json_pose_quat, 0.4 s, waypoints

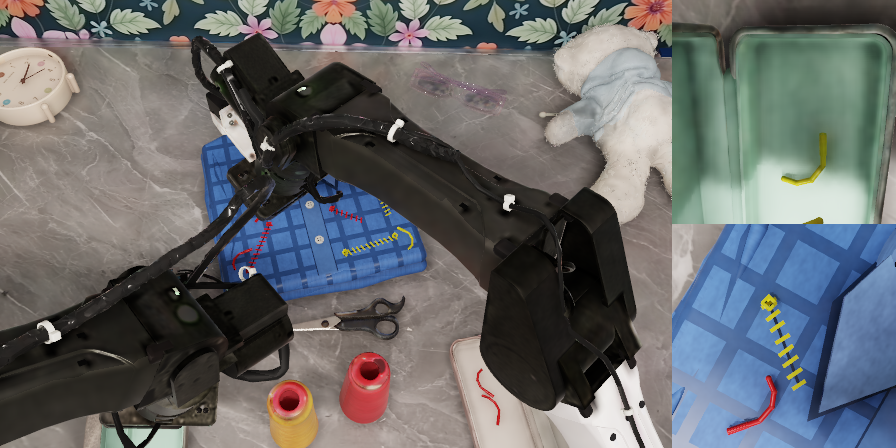R 422 72 89, 30 26 -92, 67 -74 0, 14. L 183 180 60, 15 35 -93, 7 -94 -34, 1. Camera 1 -3 702, 52 -1 -85, 0 -100 1
{"right": {"position": [0.422, 0.072, 0.089], "rotation": [0.070, -0.914, -0.351, -0.189], "gripper": 0.014}, "left": {"position": [0.183, 0.180, 0.060], "rotation": [0.175, -0.981, -0.021, -0.081], "gripper": 0.001}}

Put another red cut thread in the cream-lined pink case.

{"right": {"position": [0.435, 0.083, 0.069], "rotation": [0.075, -0.913, -0.350, -0.198]}}
